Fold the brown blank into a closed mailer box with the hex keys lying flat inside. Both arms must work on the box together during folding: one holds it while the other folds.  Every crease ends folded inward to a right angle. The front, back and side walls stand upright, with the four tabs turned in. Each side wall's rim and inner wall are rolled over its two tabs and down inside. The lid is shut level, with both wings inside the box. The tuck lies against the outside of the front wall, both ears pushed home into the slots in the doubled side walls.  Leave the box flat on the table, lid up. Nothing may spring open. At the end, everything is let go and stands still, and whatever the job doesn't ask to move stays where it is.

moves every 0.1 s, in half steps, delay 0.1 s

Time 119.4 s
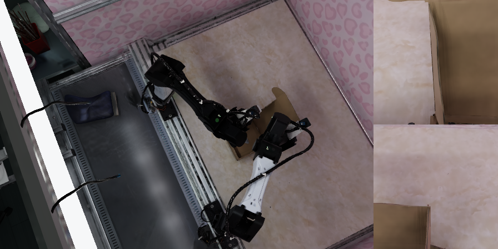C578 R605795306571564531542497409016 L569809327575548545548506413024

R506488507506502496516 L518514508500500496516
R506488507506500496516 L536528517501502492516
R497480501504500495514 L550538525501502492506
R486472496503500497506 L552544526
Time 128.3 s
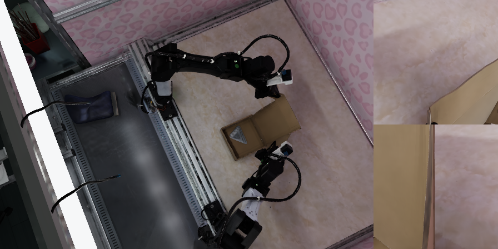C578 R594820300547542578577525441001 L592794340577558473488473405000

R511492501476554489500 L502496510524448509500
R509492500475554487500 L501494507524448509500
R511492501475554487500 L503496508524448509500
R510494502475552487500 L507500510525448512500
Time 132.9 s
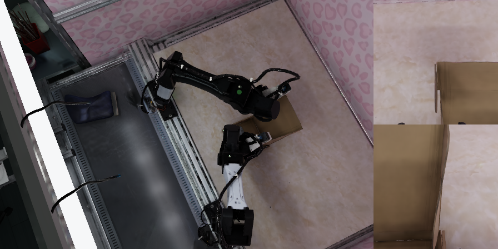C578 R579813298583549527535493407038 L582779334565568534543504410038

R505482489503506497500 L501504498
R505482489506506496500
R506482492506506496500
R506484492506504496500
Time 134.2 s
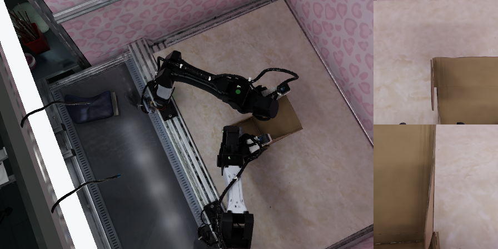C578 R579811295582549531539492408038 L579785337565572525537499407033

R447526500468406518500 L518508539434572470492
R442536507463398518500 L528506511432584465488
R434546510460392519500 L528512497432592465491
R429548507460388519500 L522514495431596462488
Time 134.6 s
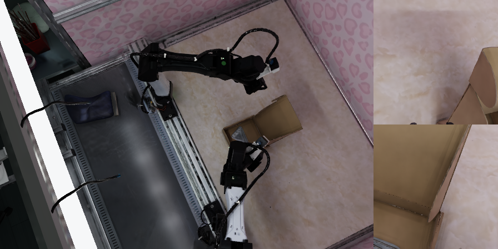C578 R574811292560560552572486432038 L578791352573567485514464408017

R422550502460386521500 L512508497430598461492
R417552495460384521496 L535532481435602475494
R411546493461384524500 L553552469440606486500
R410532494467382524500 L567558458446604493494
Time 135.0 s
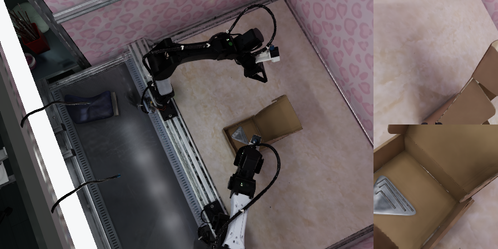C578 R568816290528576558595484475035 L585800357562549438477437426004

R410530494468384527500 L559558457448600498500
R415532488471394526500 L527530446458570501500
R422528484475406526500 L497508435466542502500
R438518483486434522500 L478488437473524505500
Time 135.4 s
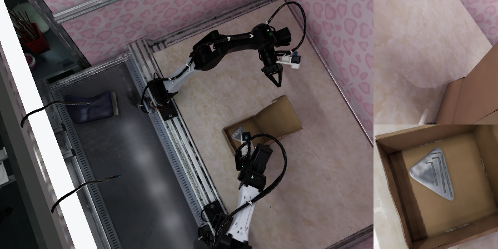C578 R560819290495587549597492523035 L598811354534538414451429449000

R453510487494458517500 L477480454478512505500
R465506491500474515500 L488484479483506503500
R473504497502484514500 L492486490485502504500
R478502501503488512500 L494488493488500503500
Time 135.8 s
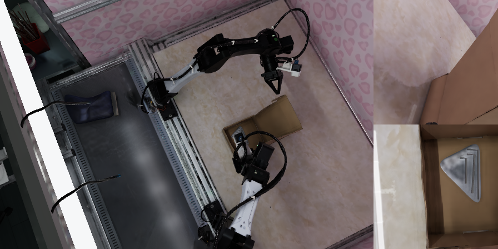C578 R557820288487589544593496536035 L596810348529535411449427455000

R479502502503490512500 L494490495488500503500
R484502501501492512500 L495492496489500504500
R487504500500494509500 L495496498492500503500
R491504500501498507500
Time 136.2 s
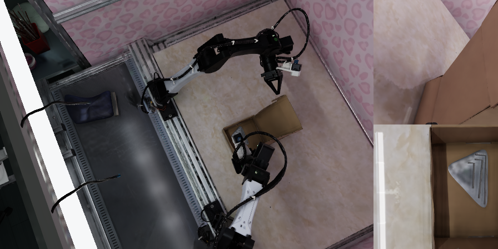C578 R555821288481588544592499540035 L595808347528531409450424458000

R495502502
L501506503
L501506503
L501506503
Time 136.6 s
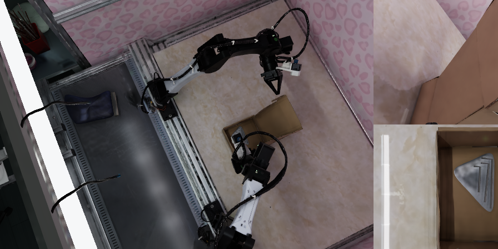C578 R554820289479587545591501541035 L595807347528530409450424459000

L501506503
L501506503
R501504498 L501506503
L501506503
L500506500
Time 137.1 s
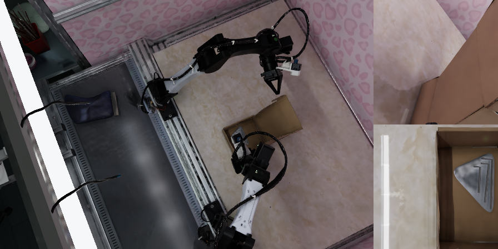C578 R554821289479587545591501541035 L595807347528530409450424459000

L500506500
L500506500
L502504501
L502504501
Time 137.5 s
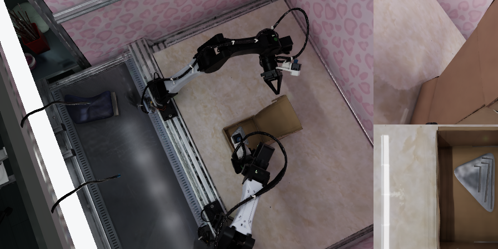C578 R554821289479587545591501540035 L595808347528530409450424459000

L502504501
hold
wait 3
R496534518 L511508466492498512500
R491570535 L522516433486494522500
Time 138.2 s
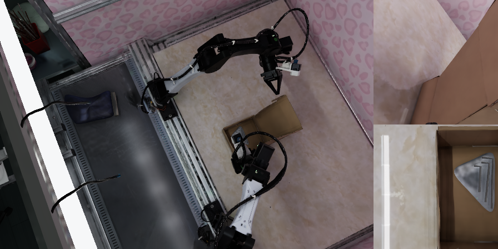C578 R554821289480587546592501540035 L595809347529530409451423459000

R487584543498500499488 L526510409486494522500
R487580549501500498488 L532478391489496510500
R495550546506500496484 L530438419495498491500
R499532541509502495490 L525422454499496484500
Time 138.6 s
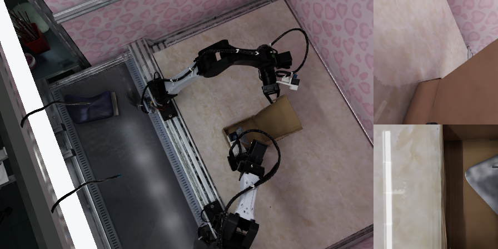C578 R552835293479588543592503540018 L596818332524529407467413464000

R499518530506500496488 L513428482499496484500
R498510519503500497493 L501446494499496488500
R499508511501500498492 L487452490503500488500
R497508507 L480450486506502483500
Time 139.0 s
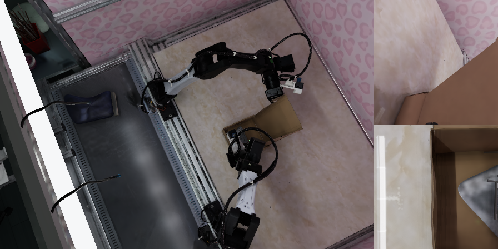C578 R552836296480587546592500539002 L597814330526528408465413464000

R496508505 L467440481514508469500
R496508505 L454434475524514458500
R497508503 L451436473529520450500
R499508502 L444446468530524448500
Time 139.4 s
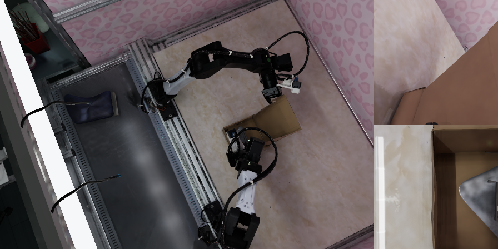C578 R552836297481587546592500539001 L593808329527531409453421460000

R497508501 L441460465531528451500
R497508501 L439468466533528451500
R499508502 L438474467533528451500
R500508500 L437476469533530451500
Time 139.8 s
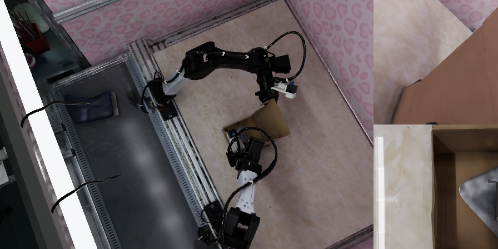C578 R552836297481587546592500539001 L586806325522539410433439457000

R498508499 L439478470535530452500
R498508499 L441482471534530454500
R498508499497498501514 L454484479525522465500
R500508500497498501514 L471484487517514477500
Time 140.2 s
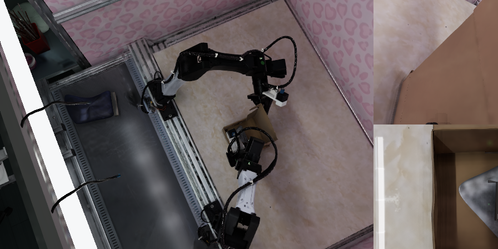C578 R552836297481587546592500539004 L578805322519547414417460460000

R503484488497498501516 L484484493509508484500
R510452478500498500506 L487484494507504490500
R489446471502500495492 L488482492504504491500
R466446469506500487489 L488482492503504493500
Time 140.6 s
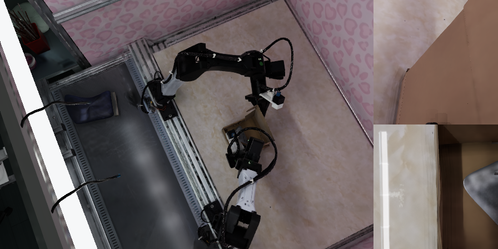C578 R552836294480588543592502539015 L578805322518549415415464461000

R468470483506502463493 L491480491502502495500
R477502492501506445500 L493486492
R502518505500514428500 L497492497
R523516517506522419500
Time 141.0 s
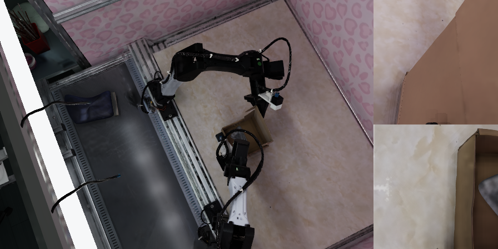C578 R543835292497590543587481545005 L576802321519550415413468462000

R539514525510522430495
R552516526512522444495
R554514520512520464500
R548508520512516479500
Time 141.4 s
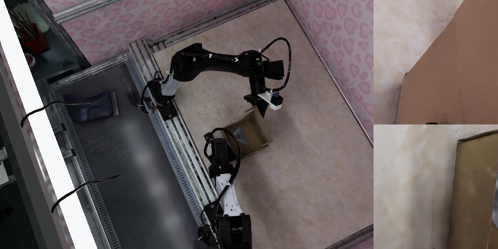C578 R546840294525587543580456541000 L576802321519550415413468462000

R531496519512510488500
R522490514510506493500
R517488510507506494500
R515488505504504495500
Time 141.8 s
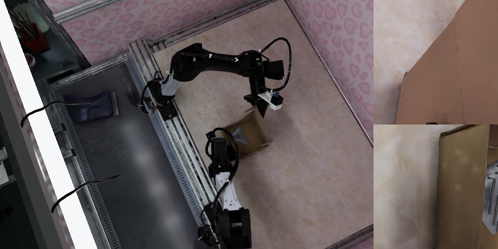C578 R547841296529584545579452538000 L576802321519550415414467462000

R514490502503504497500
R513490501
R510490502
R505492502
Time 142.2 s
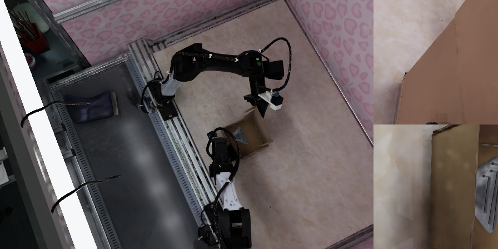C578 R549841296530584545579452537000 L576802321519550415414467462000

R503492503
R503492503
R501492503
R499494502
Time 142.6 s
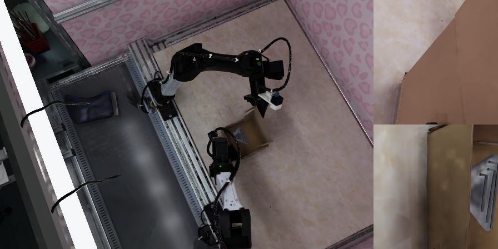C578 R549841296531584545579451536000 L576802321519550415414467462000

R499496502
hold
hold
hold
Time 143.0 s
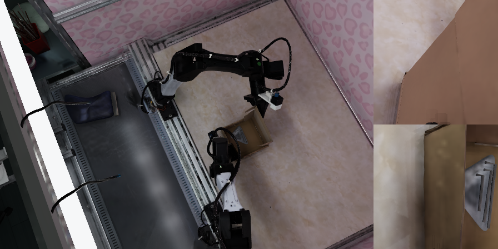C578 R549840296531583546579451536000 L576803321519550415414467462000

hold
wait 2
L482508492510508493500
L463516485521514488500
L446530478532518482500
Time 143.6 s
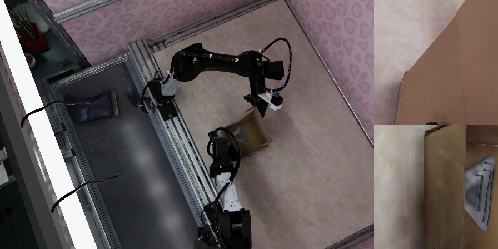C578 R549840296531583546579451536000 L576804320518552416413469462000

L435538475540518474500
R482494492 L443534481540514470500
R462488483 L458530490539508467500
R446470473 L483522499531504470500
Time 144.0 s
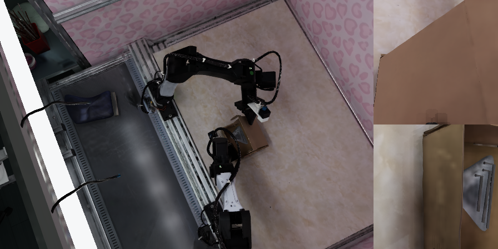C578 R548839296531583547579450536000 L565811316514565425408481466000

R437458465 L495518502524500476500
R440448462496506500500 L502512505517500481500
R463458470496510498500 L502506505513500486500
R472454470495512498500 L497508501515496487500
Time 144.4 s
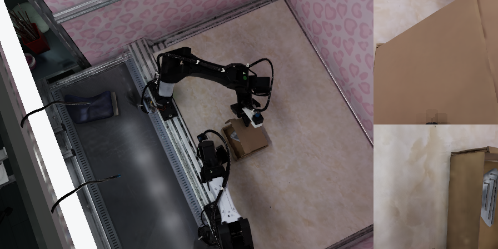C578 R536831293528582550578450538000 L564815316518571432407490465000

R475450464493512497500 L492514499517494488500
R464432464495508498500 L488520497518492490500
R472442470496508498500 L496512500515492491500
R493468473495508498500 L501522503521486492500
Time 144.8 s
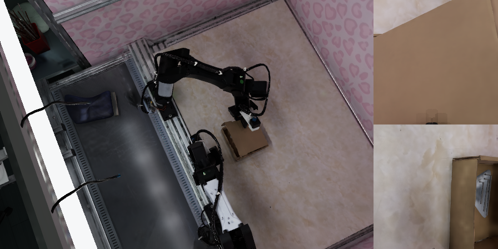C578 R529822291528582550579450537000 L562819315519576438407493463000

R508494477491510496500 L501536503527480493500
R511502481492508494500 L500542504529476494500
R507498490495506496500 L507540508529474494500
R502496495 L518530515526474492500
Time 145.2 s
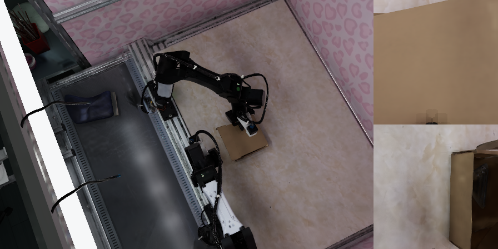C578 R530821288530583547579451536000 L560826314522584450410497456000

R502496496 L522524514522476490500
L519524515517480492500
L516526514514482493500
L513522510509488495500
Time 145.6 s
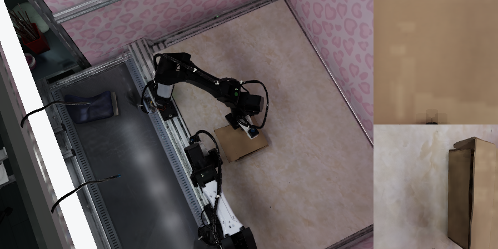C578 R530820288532583546579450535000 L562829315528587460415503448000

L507524508508490497500
L506524505506492496500
L505524504506494496500
L505524504504496495500
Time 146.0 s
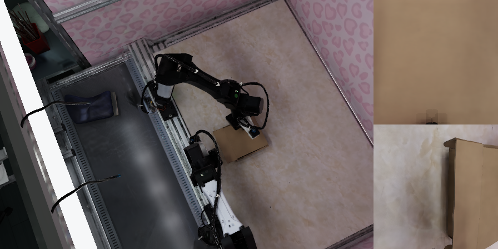C578 R531821288532583545579450535000 L563832316529588463417504445000

L505524502504498495500
L504522502
L504516502
L499516502
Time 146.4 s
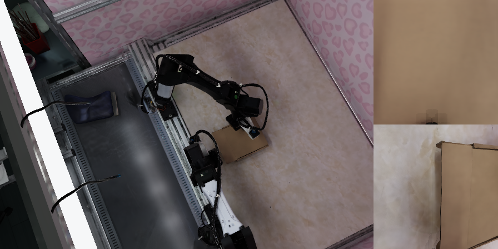C578 R531821288532583545579450535000 L564833316530588464417506445000

L498516504
L497516503
L497516503
L496516505
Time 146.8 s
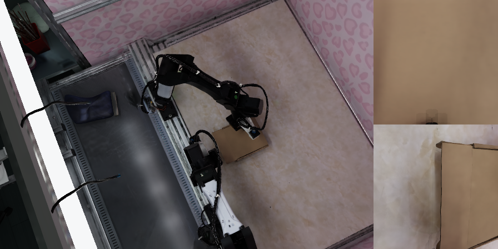C578 R531821288532583545579450535000 L564833316532587463417507445000

L493516506
L491516505
L491516505
R521514516497498512500 L490518507
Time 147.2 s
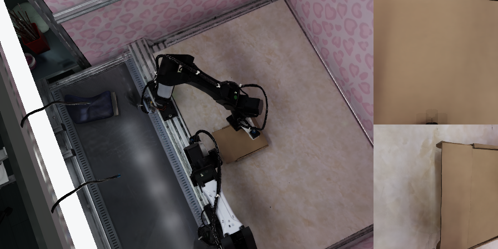C578 R531821288532583545579450535000 L565833315532587463417507445000

R538524528495498522500 L490520507
R548532535492496527500 L489520506
R530534527493492525500 L489520506
R509538519492486523500 L489522506504498506500
